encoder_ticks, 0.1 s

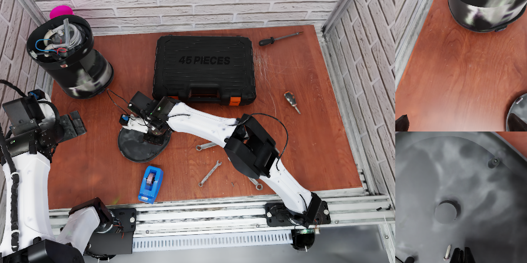R joints 57 139 115 -48 -7 -20, 280 161 31, 6 33 -94, 98 -22 -1, 4. L joints 21 61 48 -42 1 0, 269 404 165, 53 18 -83, 34 -94 1, 94. Camera -21 19 856, 35 -2 -94, -4 -100 1
2693,3628,3360,1503,1974,1824,4,2292,2747,2599,1566,2061,2049,94

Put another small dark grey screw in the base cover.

2693,3632,3361,1506,1977,1824,0,2292,2747,2599,1566,2061,2049,94
